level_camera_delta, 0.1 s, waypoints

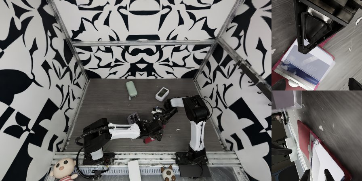R 160 865 342, -70 51 -50, 42 86 29, 20. L 137 825 282, 43 85 30, 83 -25 -50, 90. Camera 896, 0 78 62, 100 0 0

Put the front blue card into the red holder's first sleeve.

R501501500500501500501 L496514496489481506501
